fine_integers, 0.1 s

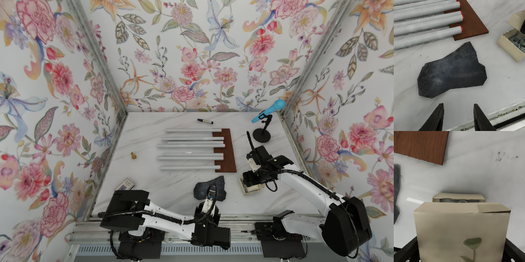R 209 -220 82, 18 7 -98, 25 -97 -2, 87. L 94 3 88, 77 -24 -59, -31 -95 -1, 37. Camera -133 63 887, 63 0 -77, -1 -100 0
20911,-21978,8182,-30583,-3787,-2898,8652,9401,274,8838,26603,-4228,13448,3680

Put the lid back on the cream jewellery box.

20889,-21674,7315,-30798,-3599,-3119,8392,9421,284,8855,26602,-4229,13475,3662
